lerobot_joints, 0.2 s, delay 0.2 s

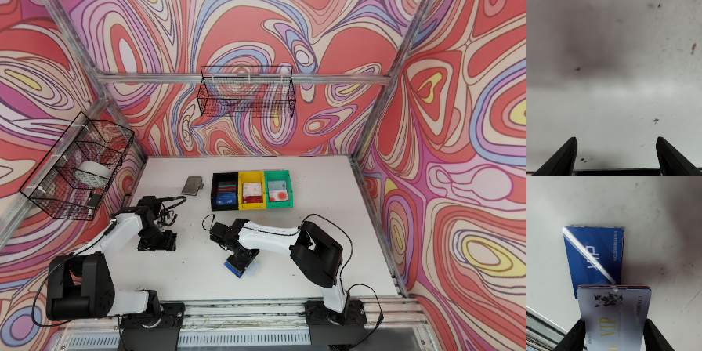R joints 62 111 79 -60 1 11, 159 1 52, 0 -2 -100, 78 -63 1, 53. L joints 1 80 48 -59 0 3, 210 309 67, -2 -1 -100, -1 -100 1, 71. Camera -127 -58 908, 63 -1 -77, -1 -100 0
{"right_j1.pos": 62.5, "right_j2.pos": 111.0, "right_j3.pos": 78.5, "right_j4.pos": -60.1, "right_j5.pos": 0.7, "right_j6.pos": 11.2, "right_grip.pos": 59, "left_j1.pos": 1.3, "left_j2.pos": 80.2, "left_j3.pos": 48.2, "left_j4.pos": -59.2, "left_j5.pos": 0.2, "left_j6.pos": 3.0, "left_grip.pos": 78}

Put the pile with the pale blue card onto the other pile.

{"right_j1.pos": 62.7, "right_j2.pos": 111.0, "right_j3.pos": 80.4, "right_j4.pos": -61.2, "right_j5.pos": 0.2, "right_j6.pos": 11.6, "right_grip.pos": 54, "left_j1.pos": 1.9, "left_j2.pos": 79.9, "left_j3.pos": 49.3, "left_j4.pos": -59.1, "left_j5.pos": 0.3, "left_j6.pos": 3.9, "left_grip.pos": 79}
